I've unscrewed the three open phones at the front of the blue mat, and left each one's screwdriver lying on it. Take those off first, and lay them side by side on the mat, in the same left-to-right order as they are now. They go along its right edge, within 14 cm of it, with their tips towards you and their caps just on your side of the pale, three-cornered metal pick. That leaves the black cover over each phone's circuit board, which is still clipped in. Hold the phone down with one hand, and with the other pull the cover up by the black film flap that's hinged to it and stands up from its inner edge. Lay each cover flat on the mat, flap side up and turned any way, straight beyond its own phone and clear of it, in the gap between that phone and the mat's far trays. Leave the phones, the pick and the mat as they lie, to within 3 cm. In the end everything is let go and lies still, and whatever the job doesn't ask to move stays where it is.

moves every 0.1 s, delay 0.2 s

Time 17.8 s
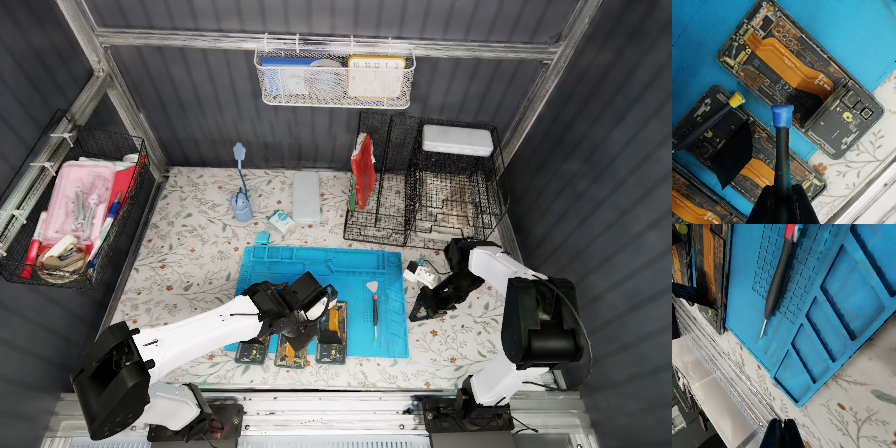C555 R552717327440575474570566528000 L490713320520596518567499426009

L556503537504447499492
L548507532503447500492
L529523523502458502492
L513537515502470504492
L496547507501481505492
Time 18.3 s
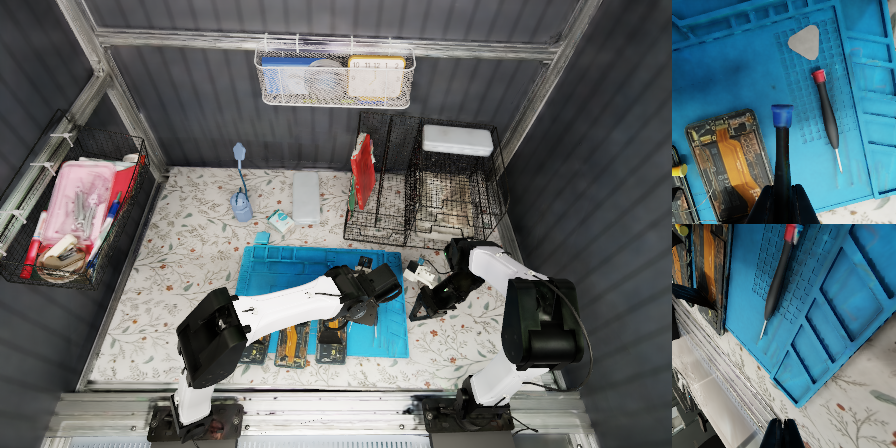C555 R552716328440576474570566528000 L520713333511595530597497475009

L493549506502489504492
L492540505503493502492
L491533504503496502492
L494521506504497501492
L496514507504497501492
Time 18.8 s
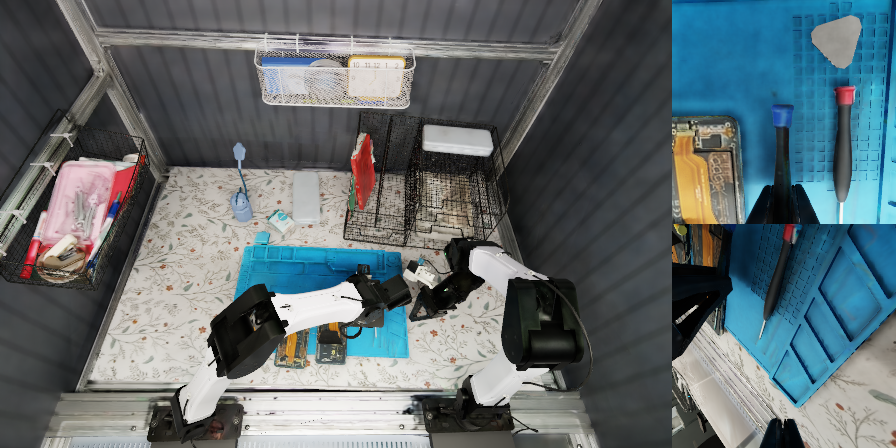C555 R552717328440576474570565528000 L521727334501596529600500494009

L496511507503498502492
L495510506503498502492
L494510506503498503492
L493510506502498503492
L493510504502498503492
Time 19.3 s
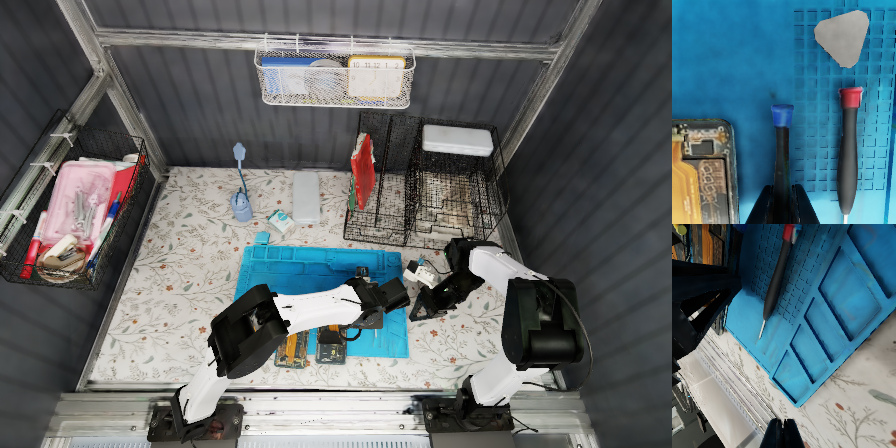C555 R552717328440576474570565528000 L522728334503595530600499495009

L494508503501498503492
L496504502
L499500502
hold
hold
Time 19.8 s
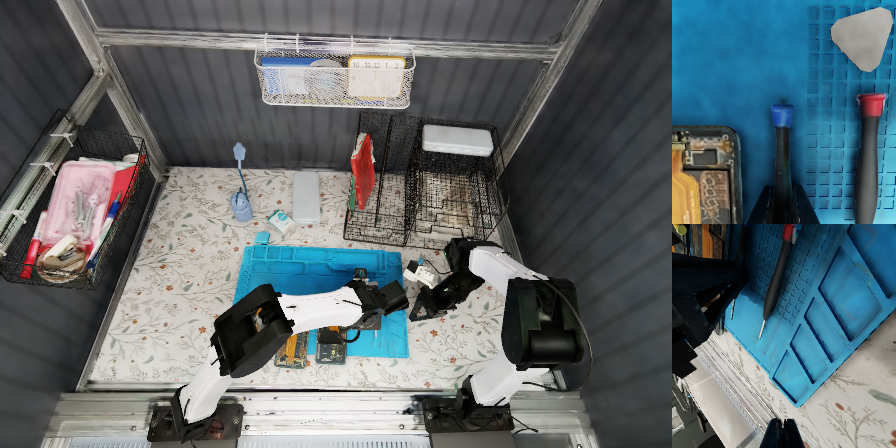C555 R552717328440576474570565528000 L520731335500595533600502496009

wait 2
L503498501
L506497503
L508498504
L507499504
L504500502
hold
